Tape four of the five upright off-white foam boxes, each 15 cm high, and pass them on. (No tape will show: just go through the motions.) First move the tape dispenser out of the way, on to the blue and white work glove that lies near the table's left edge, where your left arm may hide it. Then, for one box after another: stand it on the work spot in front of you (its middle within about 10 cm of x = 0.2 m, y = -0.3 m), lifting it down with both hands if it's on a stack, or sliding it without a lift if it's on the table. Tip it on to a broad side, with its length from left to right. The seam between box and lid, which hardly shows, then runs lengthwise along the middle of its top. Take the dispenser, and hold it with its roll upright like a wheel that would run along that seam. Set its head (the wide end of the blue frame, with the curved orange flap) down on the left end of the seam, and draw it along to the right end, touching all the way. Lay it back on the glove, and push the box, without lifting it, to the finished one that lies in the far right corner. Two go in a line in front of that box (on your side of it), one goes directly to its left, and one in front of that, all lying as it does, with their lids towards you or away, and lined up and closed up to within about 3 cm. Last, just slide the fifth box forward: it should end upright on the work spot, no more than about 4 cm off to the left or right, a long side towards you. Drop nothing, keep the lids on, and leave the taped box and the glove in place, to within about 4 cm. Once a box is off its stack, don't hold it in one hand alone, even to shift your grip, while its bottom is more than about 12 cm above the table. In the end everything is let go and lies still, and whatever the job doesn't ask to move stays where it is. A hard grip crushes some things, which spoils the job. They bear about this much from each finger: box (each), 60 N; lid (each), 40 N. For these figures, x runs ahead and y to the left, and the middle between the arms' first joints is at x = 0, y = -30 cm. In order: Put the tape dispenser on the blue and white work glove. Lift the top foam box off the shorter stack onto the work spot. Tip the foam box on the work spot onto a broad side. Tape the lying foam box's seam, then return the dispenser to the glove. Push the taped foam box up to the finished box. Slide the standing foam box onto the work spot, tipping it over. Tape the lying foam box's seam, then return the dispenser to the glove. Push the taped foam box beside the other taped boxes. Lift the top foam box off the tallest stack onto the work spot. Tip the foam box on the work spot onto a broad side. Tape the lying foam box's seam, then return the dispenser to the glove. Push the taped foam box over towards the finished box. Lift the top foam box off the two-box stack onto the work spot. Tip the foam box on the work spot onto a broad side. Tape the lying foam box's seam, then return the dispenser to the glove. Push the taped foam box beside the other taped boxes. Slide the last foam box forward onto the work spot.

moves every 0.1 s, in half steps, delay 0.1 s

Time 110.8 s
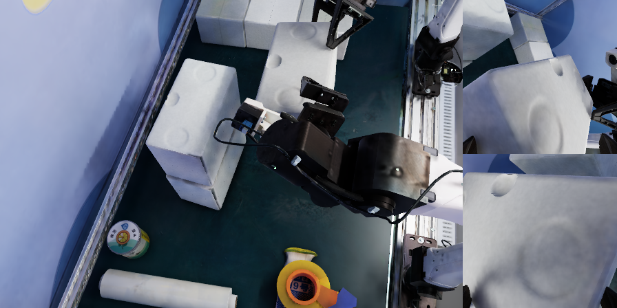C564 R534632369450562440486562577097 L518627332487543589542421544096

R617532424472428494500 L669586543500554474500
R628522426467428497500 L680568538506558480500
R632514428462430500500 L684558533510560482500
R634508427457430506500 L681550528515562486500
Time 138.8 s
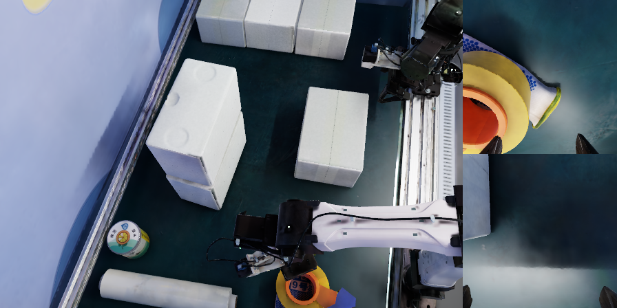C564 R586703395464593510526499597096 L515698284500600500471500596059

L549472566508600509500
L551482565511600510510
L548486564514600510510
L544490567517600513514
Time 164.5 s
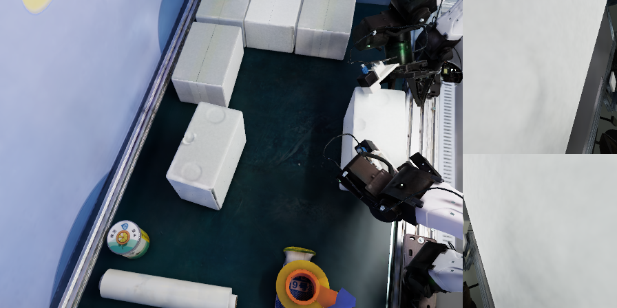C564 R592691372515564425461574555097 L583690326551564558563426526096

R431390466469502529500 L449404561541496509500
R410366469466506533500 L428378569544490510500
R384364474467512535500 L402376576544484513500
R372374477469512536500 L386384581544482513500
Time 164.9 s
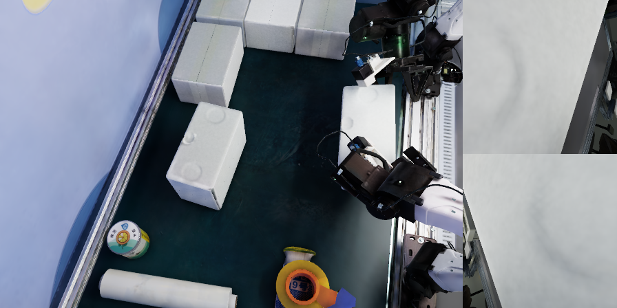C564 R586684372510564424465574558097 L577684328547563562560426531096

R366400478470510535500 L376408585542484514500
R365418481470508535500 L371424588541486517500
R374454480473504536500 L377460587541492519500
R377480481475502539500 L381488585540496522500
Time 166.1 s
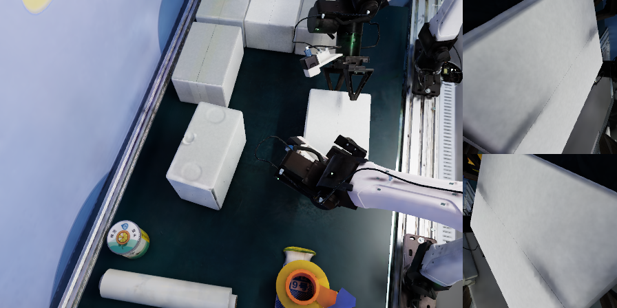C564 R556689379492566425476572565097 L547689338532565569549426546096

R453462466479488534500 L460466556537512524500
R454462465481488533500 L460466556538512526500
R454462465481488533500 L460466556538512526500
R454462465481488533500 L461466555537512524500
R454462465481488533500 L461466555537512524500
R454462465481488533500 L461466555537512524500
R462474477488492529500 L460478542528508525500
R469486491496496524500 L460490527519504526500
R476496515504504521500 L453498501513498528500
R485504540509512518500 L448506478505490527500
R490500551509516518500 L444504460501482523500
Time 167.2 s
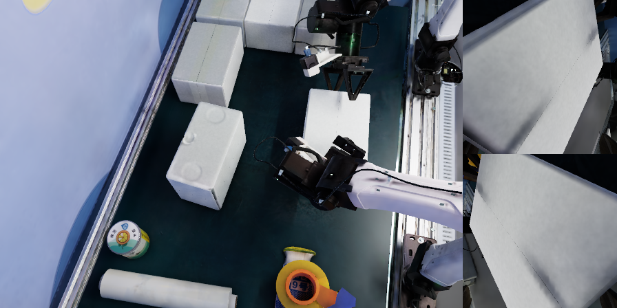C564 R556690379491566425475571565097 L545690337530564570550427546096

R492492559508520516500 L447496446495476518500
R486480553509524522487 L445494431479462508494
R484474550510530524487 L444498419467452497494
R474472549513536525471 L443506401454440487484
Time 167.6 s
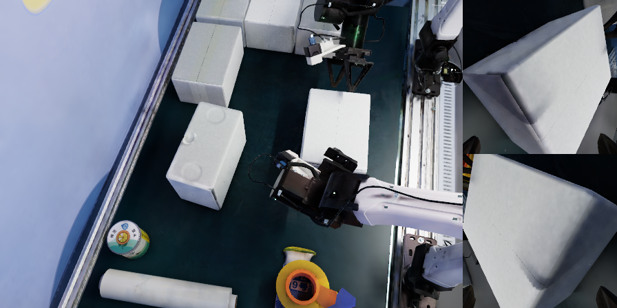C564 R557690387481566427478569569088 L538689330516567572547430554092

R464470551515542524478 L438510390445430480487
R455480549517544520466 L433508382441426481481
R453488549518544517477 L434508376438424480488
R454500548517542515466 L438512371438422480487
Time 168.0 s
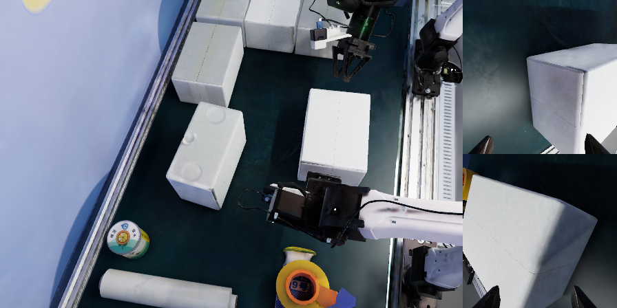C564 R555687392464567435484564575046 L530690315503581558517443580070

R455508545517540515477 L442516366437420478493
R462528538516534518477 L444526363437418476500
R466544533516528521488 L445530360439416475500
R477556519510516524495 L449534367443422477500
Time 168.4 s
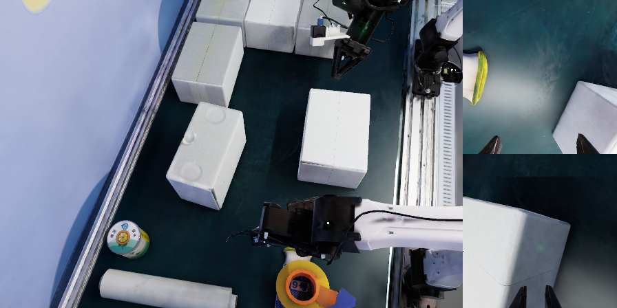C564 R554693396455570445495559580008 L522691298495594534479466592060

R481556507508504528500 L453536376447428479500
R486548490498492534500 L462536394453440482500
R489544479491482539500 L468534409458450486500
R489520471483474541500 L477524429467464493500
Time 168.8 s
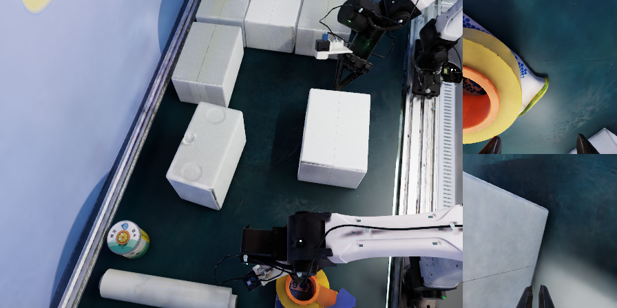C564 R558707396453570446494559581004 L516697283499599513447489584060

R482494471479472546500 L480516446473474495500
R472468478480476548500 L483506461480484498500
R470462483483480544500 L482502468484490501500
R472464489489488535500 L485500472487494501500
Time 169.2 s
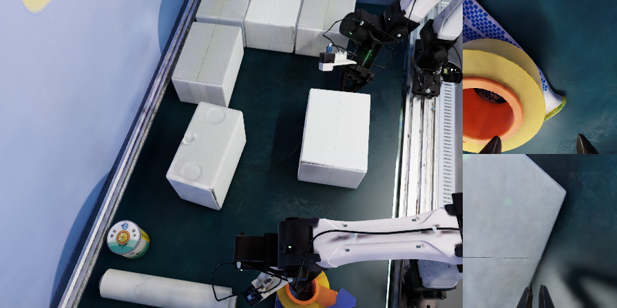C564 R560713392454558433479566572004 L515699279502600505437498578060

R473470495494492528500 L486500474488494500500
R478476499498496520500 L487500475488496500500
R481480503501500516500 L487500475488496500500
R482484505501502513500 L490502480491496501500
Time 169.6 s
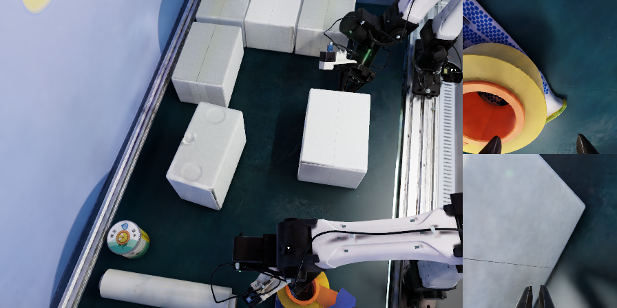C564 R559710390453552429470567568004 L514699278502600503436499577060

R482484505501502513500 L496502486493498500500
R484488505502502511500 L497502492
R490492504502502506500
R495496503
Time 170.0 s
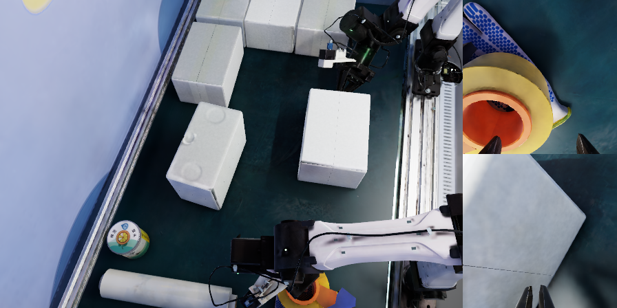C564 R558709391450550429467565568004 L514700275502600499435502576060

R497498502
hold
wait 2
R498498497 L504518502
R495498492 L508536502503498501500
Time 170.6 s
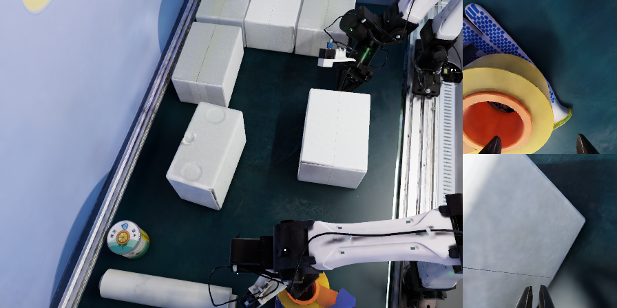C564 R557709391450549429467565568004 L514700275502600499435502576060

R494500483 L508558502
R490500476 L511572502
R491502478502504499500 L502564503
R492506484 L498552504
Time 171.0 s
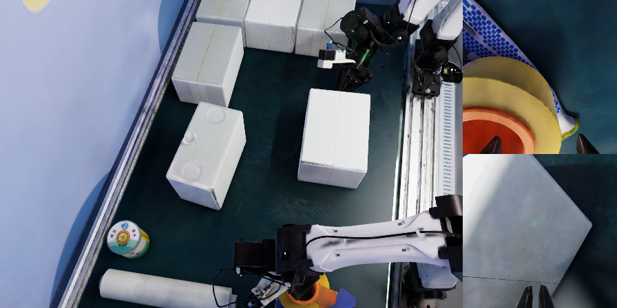C564 R556708389449548429466565568004 L515707275503600499435503576060

R494508494502506496500 L498532504
R498510497 L499520503
R499512498 L504514502
R501510497 L507512503
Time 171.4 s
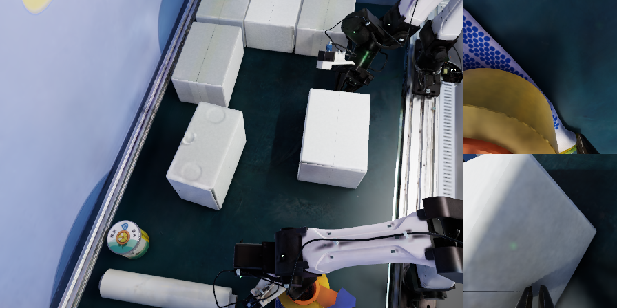C564 R555707388448549430467564569004 L514711275501600499435501576060

R502510496 L511512502
R502510496 L514512503
R503510498 L511510502
R502508499 L507506503
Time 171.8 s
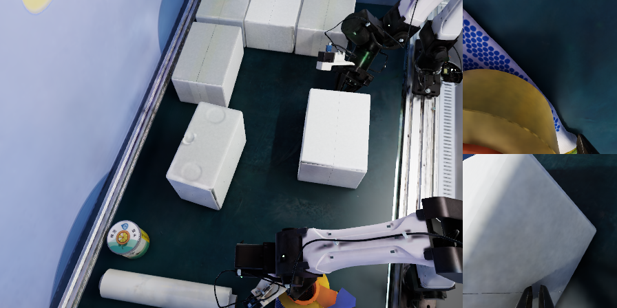C564 R555708387448549430468564569004 L514712275501600499435501576060

R502504499
hold
hold
hold
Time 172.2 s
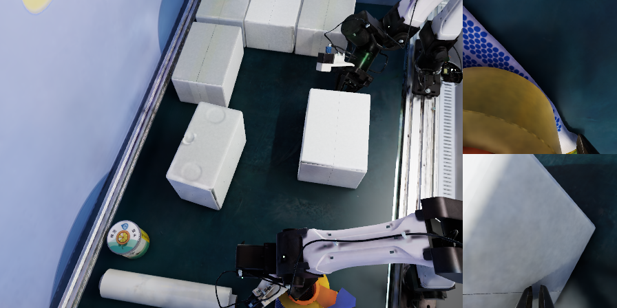C564 R555708387448550431468564570004 L515712275501600500435501576060

hold
L500500500498500501460
L500500500498500501460
L500498500498500501478
L500498500500500500487
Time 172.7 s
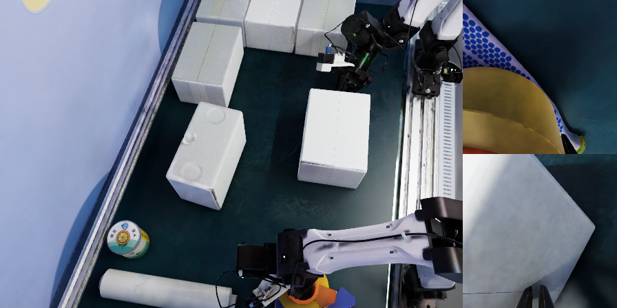C564 R556709387448550431469564570004 L515713275501600500435501576034

L500498500500500500487
L500496500500500500487
L497462499
L494428502499500503490
L493416504499500506490
L495416508498502511490
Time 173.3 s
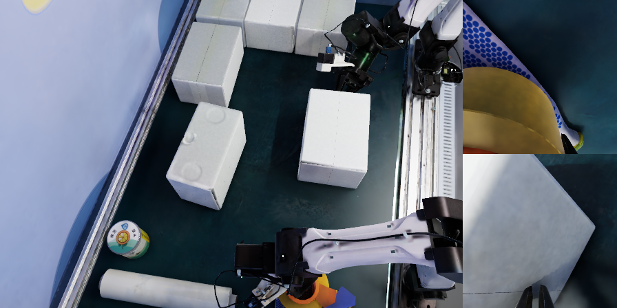C564 R556709387448550431469564570004 L514710275502600500434501575034

L509404525494506520490
L519392545492508529490
L525366574492512550490
L531352587493512568490
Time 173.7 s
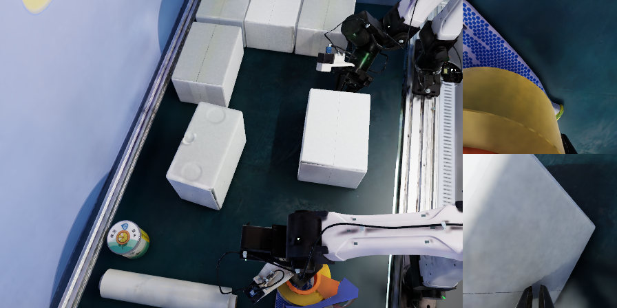C564 R556709387448550431469564570004 L515697281491600499438495578034

L537360592501510580490
L533374590507506586490
L521392586516502589490
L505392587524500594490
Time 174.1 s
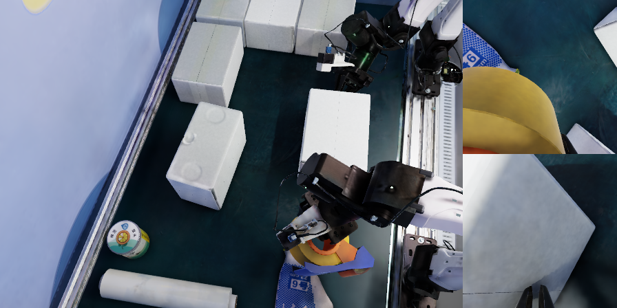C564 R556709387448550431469564570004 L525678299457590505455474585034

L497386589536500598490
L495372593543498603490
L503354598553496603490
L514338600560494602490
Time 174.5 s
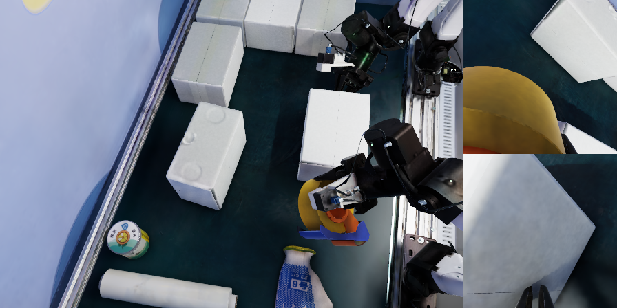C564 R556709387448550431469564570004 L532671315428566522481451585034

L528330589566488593490
L539326577570482581490
L538340552566478563490
L534360535560476547490
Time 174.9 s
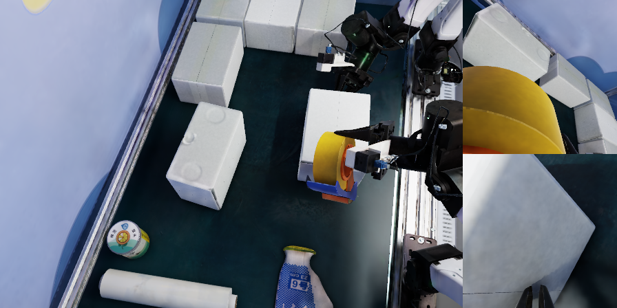C564 R556709387448550431469564570004 L541657334413527541512432572034

L521402515550476530490
L516434507541478519490
L508470502531482511490
L504496502523488507490
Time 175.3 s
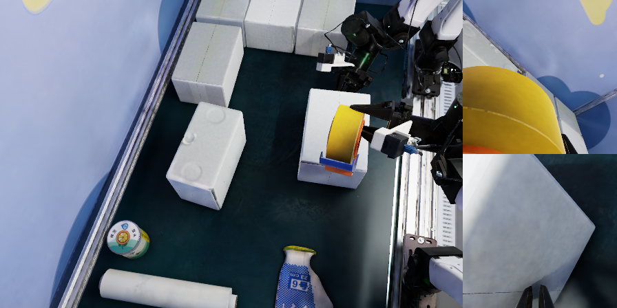C564 R556709387448550431469564570004 L546648340408507538519423561034

L501502502519492504490
L501498502517494504490
L501482502518496503490
L503474501517498504490
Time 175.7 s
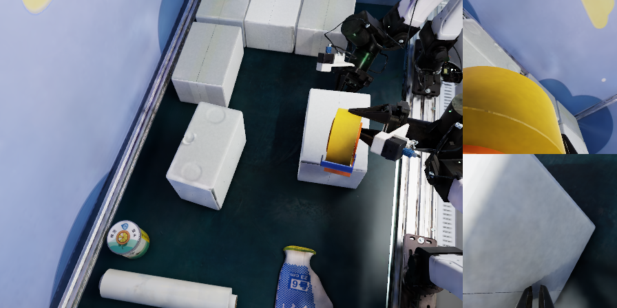C564 R556709387448550431469564570004 L546654341407505535518422560034

L502470496514498503490
L502472496512498504490
L501474497511498502490
L502474499511498502490
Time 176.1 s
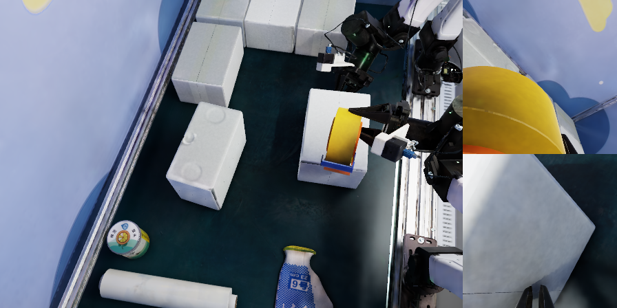C564 R556709387448550431469564570004 L546653341406503535518420558034

L502478499508500502490
L503482501506500501490
L500486500
L500490500
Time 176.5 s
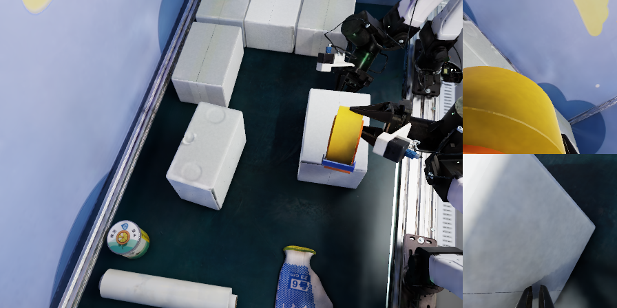C564 R556709387448550431469564570004 L546652341406502534519419556034

L500490500
L500492500
L500492500
L500492500
L500492500
L500496500
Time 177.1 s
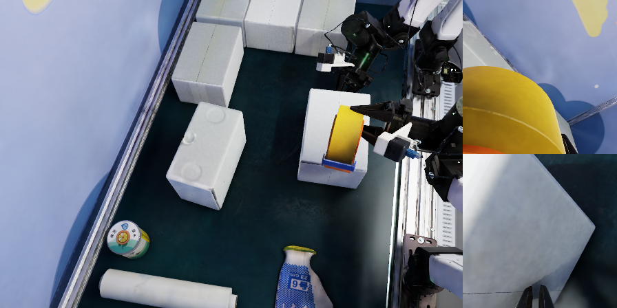C564 R556709387448550431469564570004 L546651341406501534519419555034

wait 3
L501512502
L500520500
L500532500
L500546500
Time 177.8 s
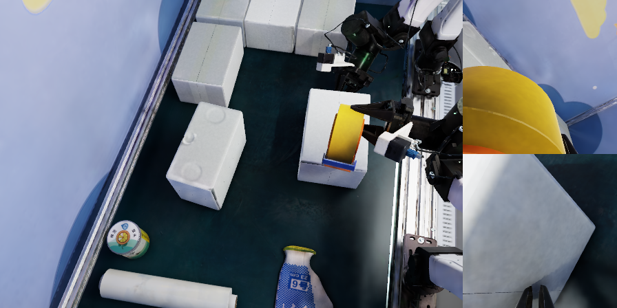C564 R556709387448550431469564570004 L546650341406501534519418554034

L500564500488500500490
L500572500478500499490
L505550508490506499490
L511530517502512496490
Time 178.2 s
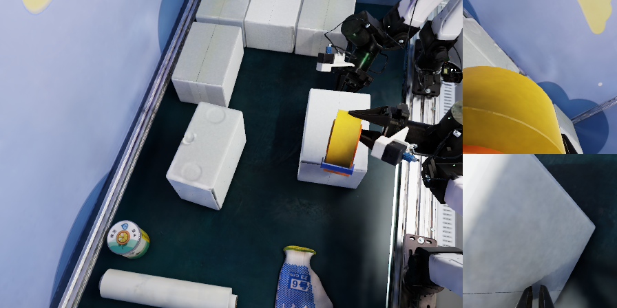C564 R556709387448550431469564570004 L546656341406502534519420557034

L517520546507512496490
L523518573507510496490
L530518604507510496490
L536518621510514496490
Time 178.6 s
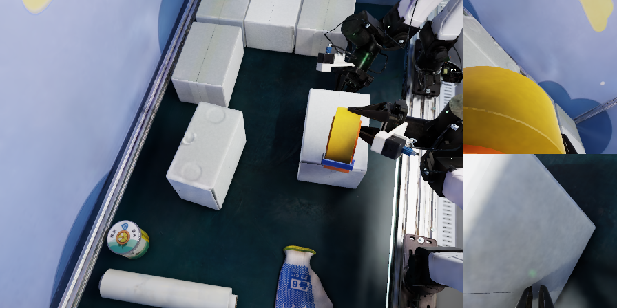C564 R556709387448550431468564570004 L547656346405502532518421559034

L541520628511516495490
L538524627511516495490
L537526626510514496490
L536528621508514495490
